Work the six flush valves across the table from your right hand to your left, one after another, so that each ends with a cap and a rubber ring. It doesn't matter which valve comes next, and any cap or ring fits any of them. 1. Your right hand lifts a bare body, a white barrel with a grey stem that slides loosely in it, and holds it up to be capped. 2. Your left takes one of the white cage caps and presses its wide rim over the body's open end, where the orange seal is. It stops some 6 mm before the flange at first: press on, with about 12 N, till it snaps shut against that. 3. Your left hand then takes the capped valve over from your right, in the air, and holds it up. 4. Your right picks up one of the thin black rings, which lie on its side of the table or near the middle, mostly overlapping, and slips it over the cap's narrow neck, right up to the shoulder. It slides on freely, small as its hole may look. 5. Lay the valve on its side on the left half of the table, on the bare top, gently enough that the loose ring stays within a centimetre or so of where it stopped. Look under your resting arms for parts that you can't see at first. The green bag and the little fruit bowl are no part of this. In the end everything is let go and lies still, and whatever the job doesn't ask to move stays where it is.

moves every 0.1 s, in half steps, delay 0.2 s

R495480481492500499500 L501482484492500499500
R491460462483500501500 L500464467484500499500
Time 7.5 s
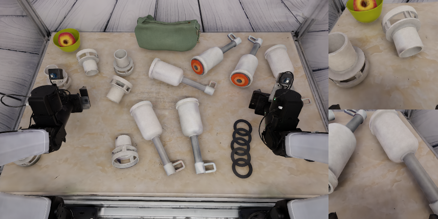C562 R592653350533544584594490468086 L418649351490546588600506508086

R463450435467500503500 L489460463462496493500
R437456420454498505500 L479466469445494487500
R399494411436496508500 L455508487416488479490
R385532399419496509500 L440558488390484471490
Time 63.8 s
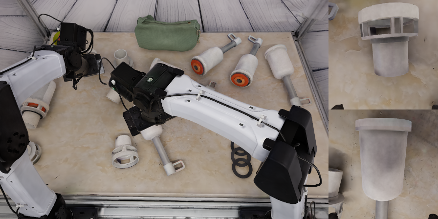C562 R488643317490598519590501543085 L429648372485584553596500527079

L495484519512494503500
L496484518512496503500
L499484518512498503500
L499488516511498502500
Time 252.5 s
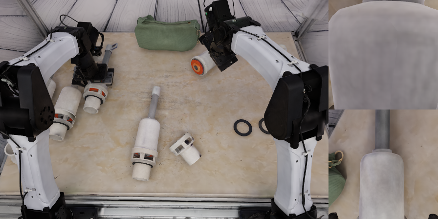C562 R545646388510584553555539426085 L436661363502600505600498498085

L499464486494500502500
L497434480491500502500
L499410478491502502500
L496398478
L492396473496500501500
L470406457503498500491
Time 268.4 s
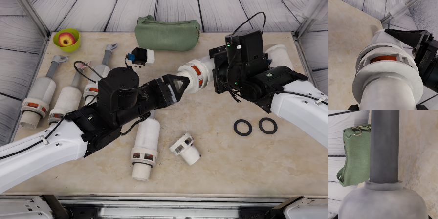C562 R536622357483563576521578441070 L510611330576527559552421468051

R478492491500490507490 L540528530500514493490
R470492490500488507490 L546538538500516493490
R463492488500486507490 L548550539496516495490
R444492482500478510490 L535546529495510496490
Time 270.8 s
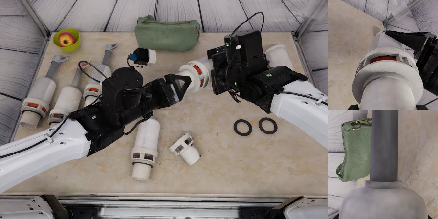C562 R534622356480563575522577440070 L511611331575527560553421469051

hold
L500502500500500500526
L500502500500500500526
R505500504 L502504499498500501519
R538504517502512496490 L503506498
R535506516502512496490 L502506496
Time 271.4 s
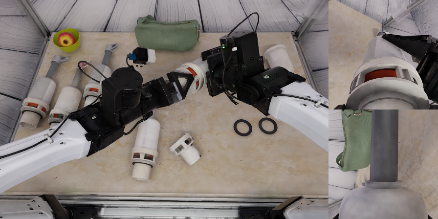C562 R528621354474563573523578441070 L510611331575526561553421469075

R531506514502512496490 L502506496
R527506512502510496490 L483498481498502501510
R520504510502510496490 L463490465497504502510
R515504506502508496490 L448484452497502502506
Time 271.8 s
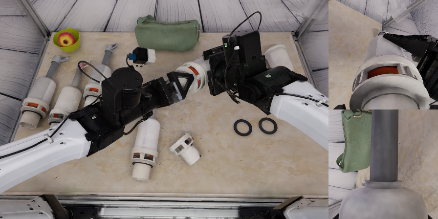C562 R530621355474563573523578441070 L510611331575526561553421469077

R509504506502506496490 L443470445
R505504504 L448476452
R501506502 L452492461
R500506500 L472508463482516493500
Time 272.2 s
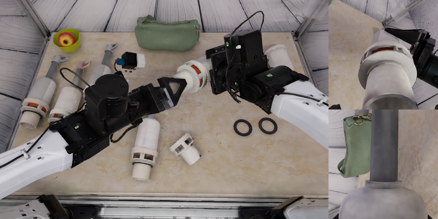C562 R532621356478563575522578441070 L504607324575525561552421468085

R499508498 L490516460469532483500
R476490491513484507490 L494514449453550471500
R452470486529468515490 L497510434442562461500
R426454469543448527490 L494500429440566455500
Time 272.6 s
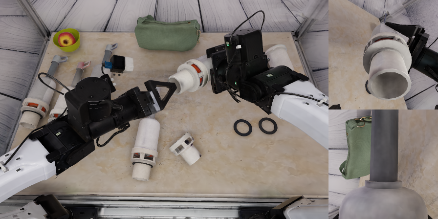C562 R532620356478561576522579442070 L499607321579525555547416472085

R404430460555434536490 L493496425442568454500
R394428450556428543490 L492492430446568453500
R392434444552424546490 L487488434449568453500
R394442437545422546490 L486496453458550462500
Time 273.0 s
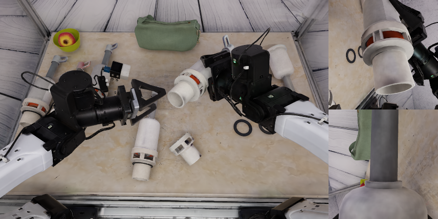C562 R526619351459547578522588458070 L495610316594520528523403491085

R399446431542422548490 L486500468467534473500
R420468445528438539490 L492490476484522482500
R440500458512452529490 L495484481494516489500
R462508473503468518490 L498482484502510493500
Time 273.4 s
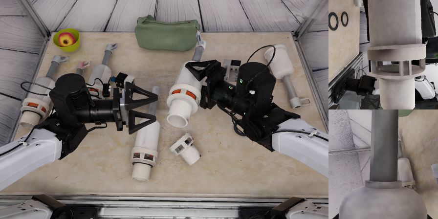C562 R513615342429522566513597481070 L493614312600507507506401513085

R475502481501480512490 L497490490502508496500
R483492485502486509490 L497494492
R486492488502488506490 L497496492
R490498490500490503490 L498498497
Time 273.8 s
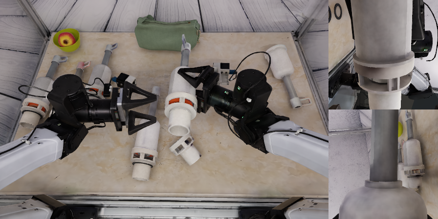C562 R508616339419515557507599485070 L493612310600504502503401513085

R490502490498490504490
R491504492497492502490
R494504495
R498506497
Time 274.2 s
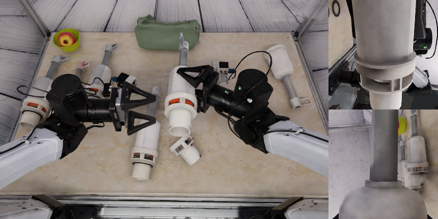C562 R507615338417512555506599486070 L493611310600503500503401513085

R500506500
R501504502
R501504502
hold
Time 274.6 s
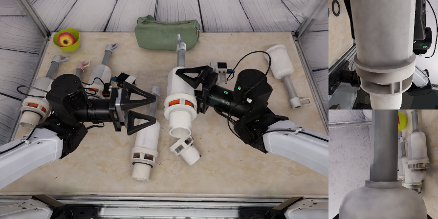C562 R506615337416512553505599485070 L492611310600503500503401513085

hold
L507508520498496501500
L516512541498494501500
L527516562497492502500
L535506576500492500500
